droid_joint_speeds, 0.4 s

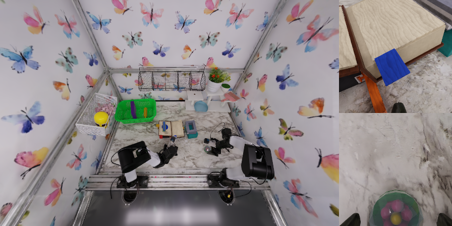R joints -10 84 37 -40 -29 -85, 225 -258 28, 14 48 -87, 97 -26 1, 77. L joints -62 101 27 41 -35 -20, 255 22 51, 83 -34 -44, -39 -92 -1, 0. Camera -124 59 888, 64 0 -77, 0 -100 0

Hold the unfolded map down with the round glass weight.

[0.01, -0.01, -0.01, 0.01, 0.01, 0.01, 0.26, 0.00, 0.00, 0.00, 0.00, 0.00, 0.00, 1.00]
